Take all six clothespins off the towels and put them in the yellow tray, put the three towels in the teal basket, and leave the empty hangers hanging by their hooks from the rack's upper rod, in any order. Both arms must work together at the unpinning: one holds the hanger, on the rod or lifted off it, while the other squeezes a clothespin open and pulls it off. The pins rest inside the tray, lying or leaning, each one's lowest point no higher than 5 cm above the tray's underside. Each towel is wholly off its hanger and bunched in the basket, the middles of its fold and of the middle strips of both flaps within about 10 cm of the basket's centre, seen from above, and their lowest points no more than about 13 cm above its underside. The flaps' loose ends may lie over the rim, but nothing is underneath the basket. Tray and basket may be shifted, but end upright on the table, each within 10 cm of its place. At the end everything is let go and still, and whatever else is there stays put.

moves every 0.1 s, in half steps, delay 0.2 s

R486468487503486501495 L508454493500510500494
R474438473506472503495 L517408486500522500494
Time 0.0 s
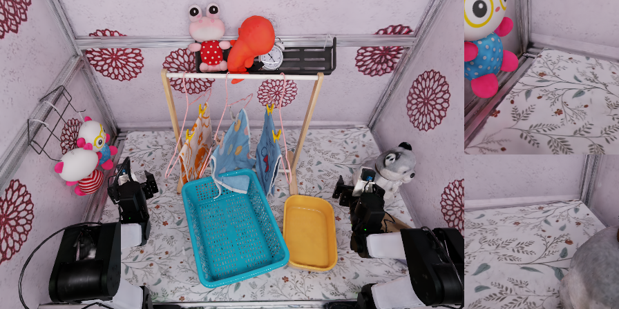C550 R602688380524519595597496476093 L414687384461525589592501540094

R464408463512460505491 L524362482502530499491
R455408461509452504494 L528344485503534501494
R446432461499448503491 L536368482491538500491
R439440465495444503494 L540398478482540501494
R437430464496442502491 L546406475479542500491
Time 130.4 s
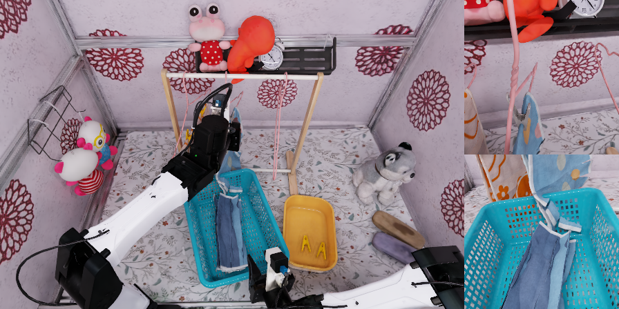C550 R516675315467518593594517530043 L497630392521521595598499479045

R510456522506482494500 L496494493
R511458524505480493500 L497492495
R525452532505478493500 L499494498
R512458521503480496500
R509458520504476495500
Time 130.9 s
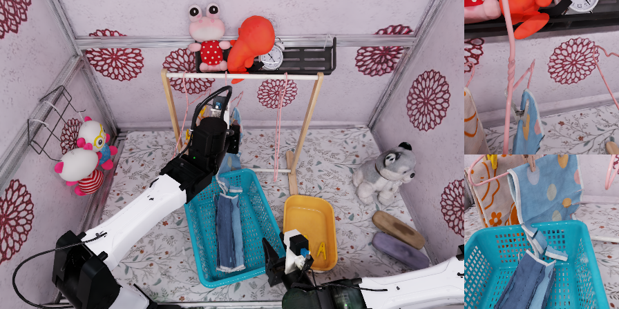C550 R525665323463513592593515535044 L497630390523521595597500477045

R510464522507474492500
R525458532509472491500
R510462518506474494500
R506466515509470491505
R505470518508466486505
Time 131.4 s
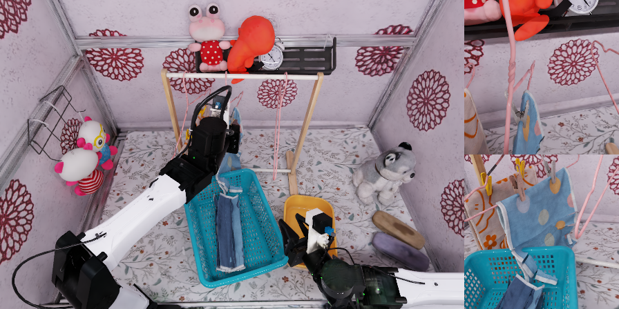C550 R535653330459508591590517539044 L497630390523521595597500477045

R519460526511464487500
R507466512508468493500
R498458505511460494500
R495454507510454492500
R516440521513454495500
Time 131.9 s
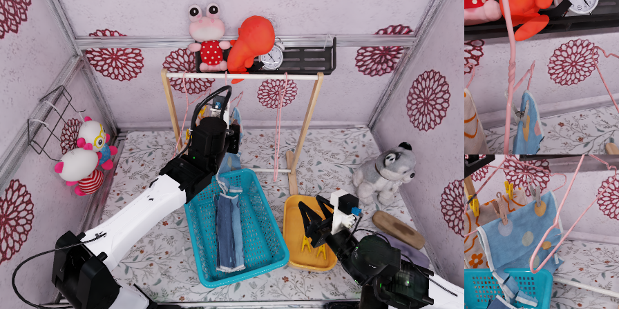C550 R545647337454504589588513545048 L497630390523521595597500477045

R498442501513456499500
R484442493515446498500
R484444491515440498500
R509432509518448499500
R492438498518448499500
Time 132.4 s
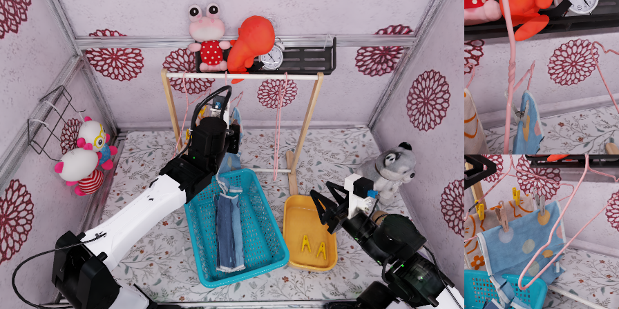C550 R554642344446503584584509553048 L497630390523521595597500477045

R473438485520444498500
R473438481522446499500
R489434488522458499500
R492438490522464499500
R489444488522466499500
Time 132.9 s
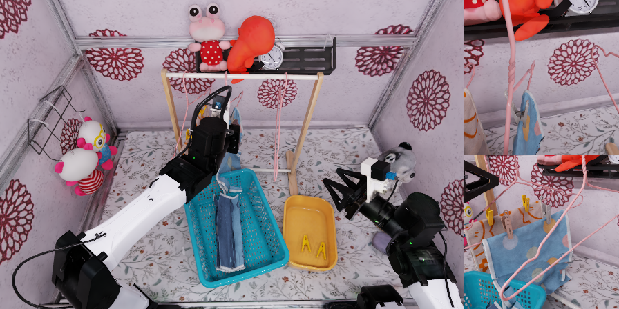C550 R560637350435501576576509564048 L497630390523521595597500477045

R491450489520470498500
R492454490518474499500
R495454491515476498500
R496456493515478498500
R499458494515480498500
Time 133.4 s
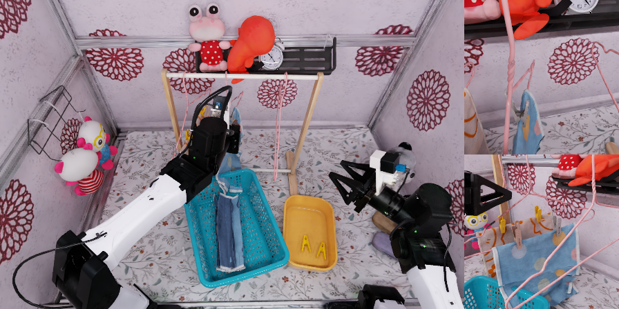C550 R561632351428497570569506572048 L497630390523521595597500477045

R495466491512482498500
R491470489512484498500
R491472487511486499500
R491474489510488497500
R492476490508490498500
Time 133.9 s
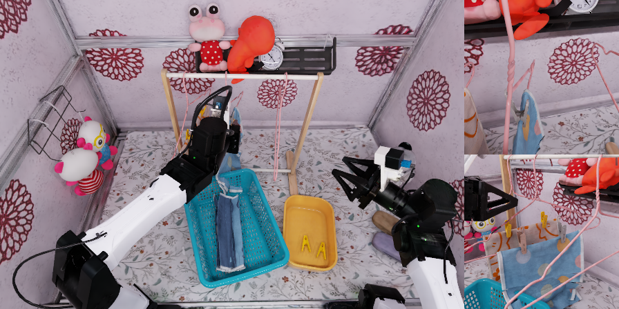C550 R562630351425495566566504575048 L497630390523521595597500477045

R493478492508490498500
R494482494508492498500
R496490497504494498500
R499496498
hold
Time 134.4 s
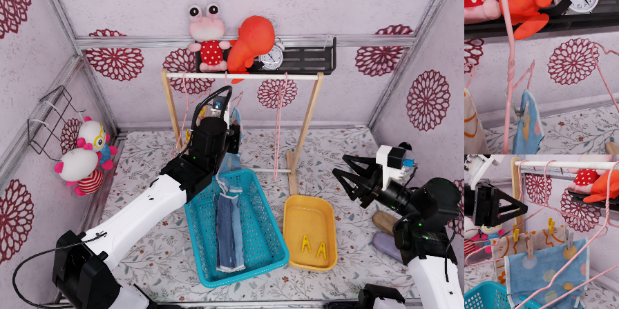C550 R561627350422493562563501578048 L497630390523521595597500477045

hold
hold
hold
L492508527498500501500
L486516553496502500500
L481522572494502501495
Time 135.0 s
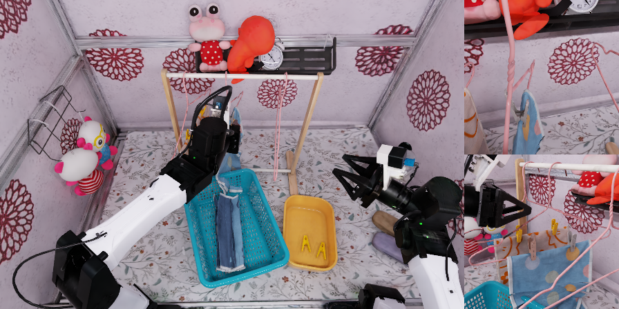C550 R561626350421493561561500579048 L497630390523521595597500477045

L481522570495504503495
L492512548496506502500
L502504537501506502500
L504498532
L502498533
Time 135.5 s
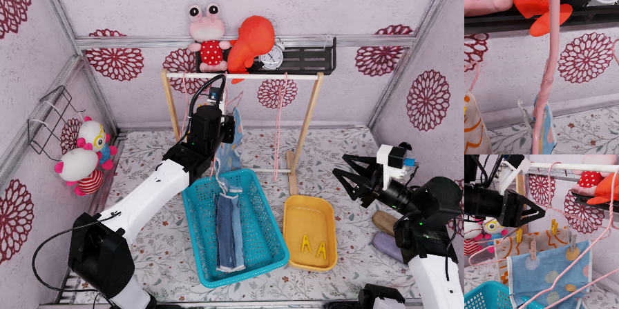C550 R561626350421493561561500579048 L493635403522526594597500477040

L499500528501502502500
L499498523501502502492
L500496521501502502492
L500496521
L500500521
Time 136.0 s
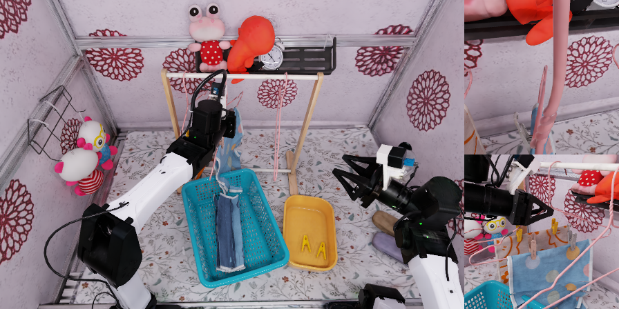C550 R561627350421493561561501579048 L495635408524525594597499476035

L499504519
L498506517
L495504512499500503494
L495504507499500503494
L493502504
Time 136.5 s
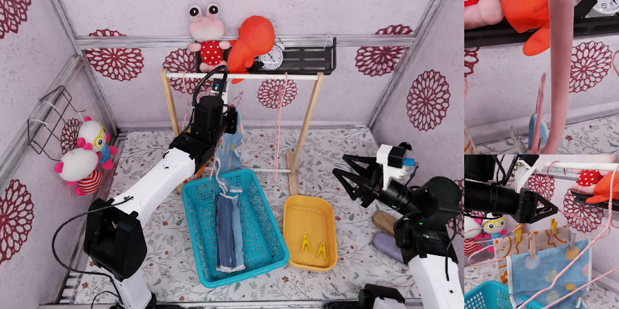C550 R561627350422493562562501579048 L496635411524524594597499475032

L495502503
L493502504
L495502503
L496502502499500503473
L500504500498500501473
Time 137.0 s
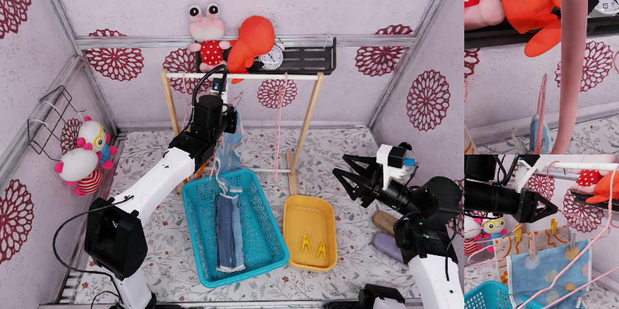C550 R561627350422493562562501579048 L495635412524524594597499475028

L500504500498500501491
L500506500
L500506500
L500506500
L500506500
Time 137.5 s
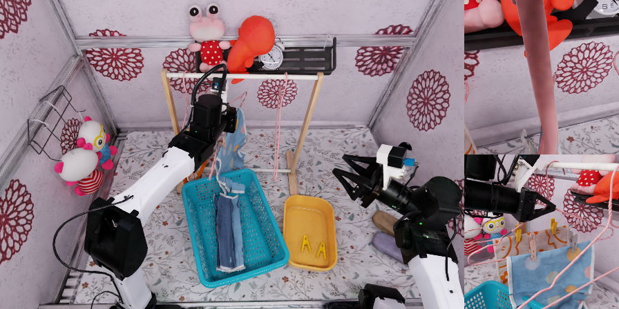C550 R561627350422493562562501579048 L495635412525524594597500474005

L500506500
L500506500
L500506500
L500506500
L500506500
L500506500
L500504500
L500504500
L499504498
L499506498
L499504498
L499506498
R490496494487500505500 L495482496493500504496
R480494488471502509500 L492460493489502506496
R472488483458502514500 L489440488488504507496
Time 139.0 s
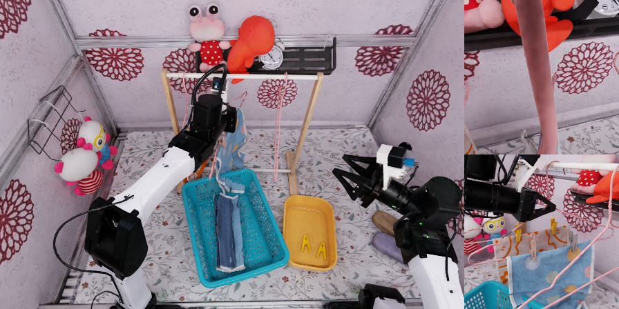C550 R561627350422493562562501579048 L495635412525525594597500474005

R469490481450502516500 L486422483489506506496
R472500483443504518500 L483418468497508504496
R473506485439504518500 L480424456501510502496
R473510488436504517500 L479438441503510501496
R474512489435506518500 L475422425511510499496
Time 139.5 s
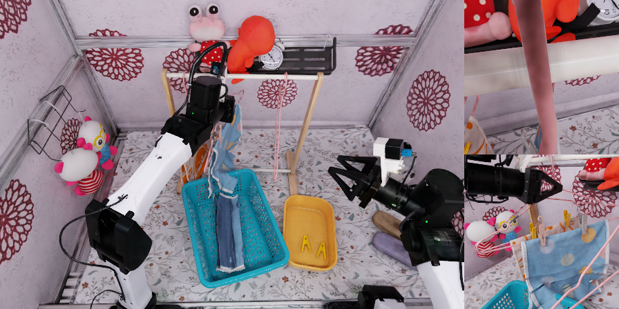C550 R555622346422501562561521577048 L493627411523534591597502474005

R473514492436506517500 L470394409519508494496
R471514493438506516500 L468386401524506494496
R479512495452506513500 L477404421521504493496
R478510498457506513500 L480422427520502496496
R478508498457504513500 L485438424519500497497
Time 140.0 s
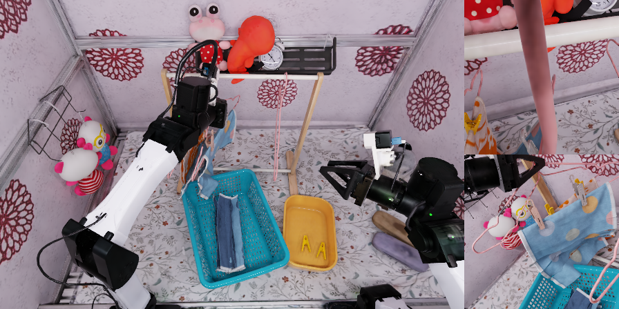C550 R549622343421514560558550564048 L488620398525536590596502472005

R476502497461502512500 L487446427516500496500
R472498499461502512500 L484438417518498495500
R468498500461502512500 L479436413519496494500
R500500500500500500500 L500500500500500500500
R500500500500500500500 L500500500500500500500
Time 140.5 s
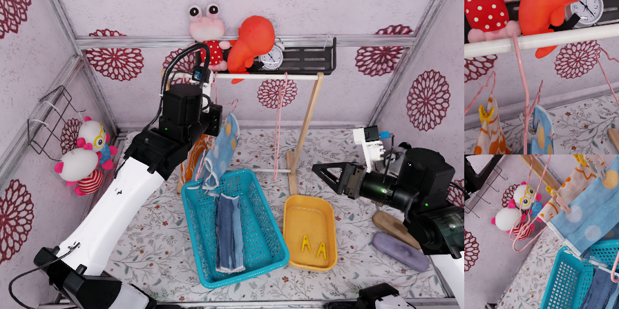C550 R545623343421524557556567549048 L486612385525530592596503473000

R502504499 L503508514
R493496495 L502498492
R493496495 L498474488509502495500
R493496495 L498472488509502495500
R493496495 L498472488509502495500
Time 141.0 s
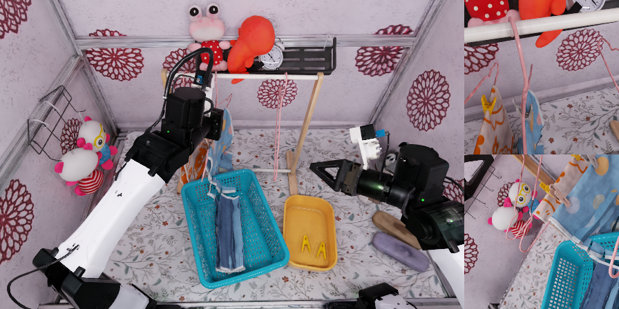C550 R545624344422526557557569545048 L487615385523534591596504474000

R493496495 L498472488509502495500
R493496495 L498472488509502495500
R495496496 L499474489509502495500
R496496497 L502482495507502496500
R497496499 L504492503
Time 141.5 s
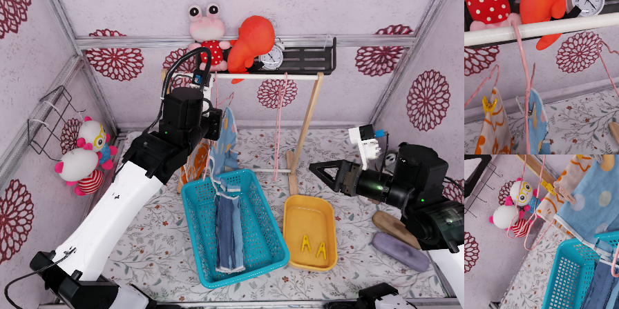C550 R544624344422526557556569546048 L486613384524532592596503474000

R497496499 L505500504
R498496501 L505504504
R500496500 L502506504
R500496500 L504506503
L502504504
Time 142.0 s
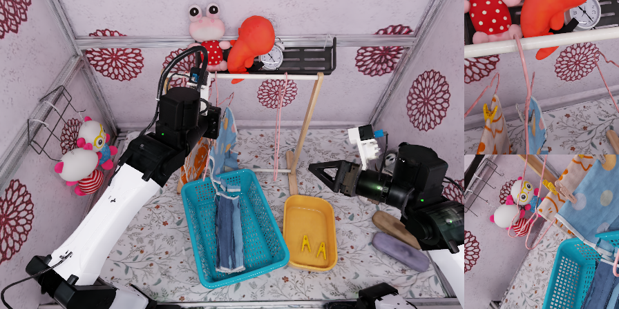C550 R544624344422526556556569546048 L486611383525529593596502474000

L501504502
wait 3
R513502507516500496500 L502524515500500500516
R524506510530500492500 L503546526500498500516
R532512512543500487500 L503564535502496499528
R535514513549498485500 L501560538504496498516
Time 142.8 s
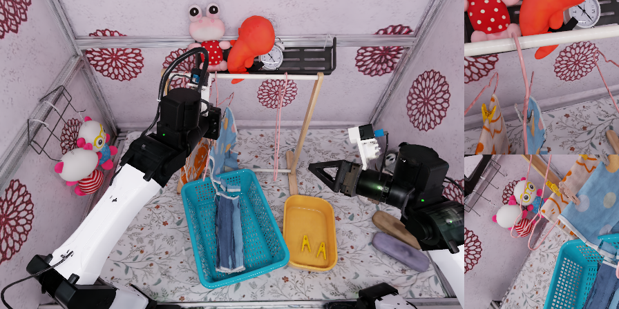C550 R544623344421524556556567549048 L487613384525529592596502473009

R533508514554496482500 L498546547509494495517
R531506515557496482500 L498536554511494494509
R529506511558494481500 L498534563511494494505
R528506510558494481500 L497536568511494494500
R528502510558494481500 L495530569511494494500
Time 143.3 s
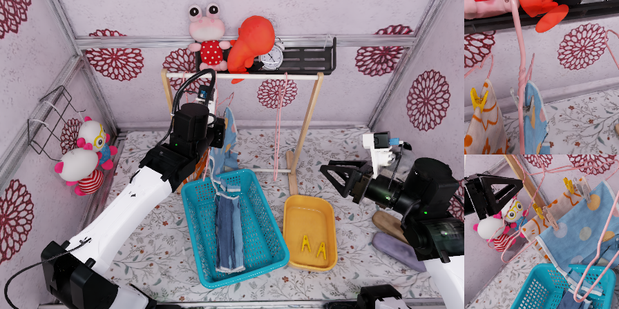C550 R552626347424513563561546564048 L488628391523531592597503475039

R525502509555494483500 L496522564509496495500
R519500505542494486500 L498508547509498495500
R517498502541494487500 L500500541507500496500
R517498502539494488500 L501492536507500496500
R516506505534496488500 L500492537
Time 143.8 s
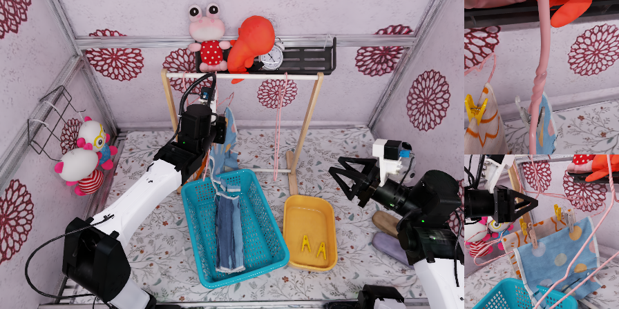C550 R559626349424500565563519575048 L487636403521528594598501478039

R511508503525498491500 L500486530
R505504502515498494500 L500478525506498499493
R504506503505500497500 L499476523506498499493
R506512506 L498476526506498499500
R505516509 L498482526
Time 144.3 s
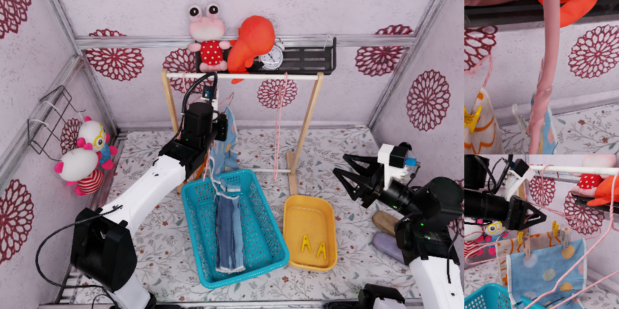C550 R560625349421492561561500579048 L488638407521528594597500478035

R506518511 L497486527
R505516509494502501500 L496486523
R505514509 L495484516504500500493
R503508505 L495482512504500500493
R501504502 L494480510
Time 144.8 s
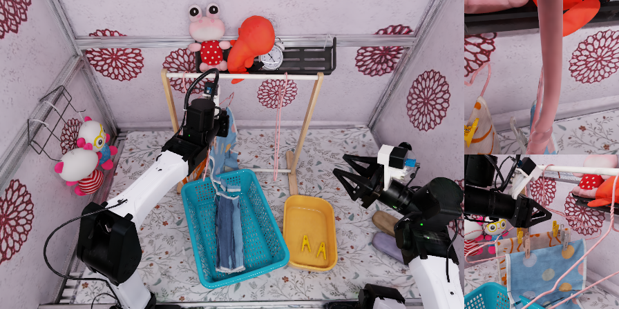C550 R561626349421493561561500579048 L489638411521528594598500478032

L494482510
L496482509
L495488507
L497494504502498499474
L499498503500498500474
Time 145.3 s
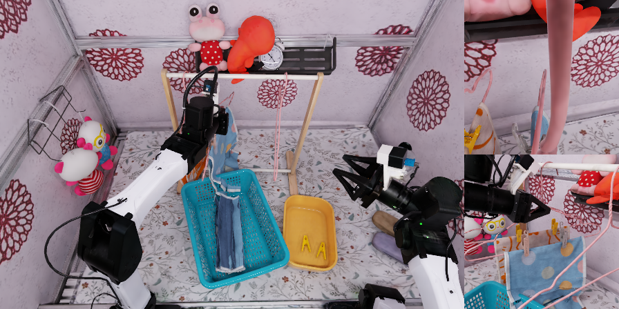C550 R561626350421493561562501579048 L489636412521526594598501478027

L501500502500500500491
L500500500
hold
hold
hold
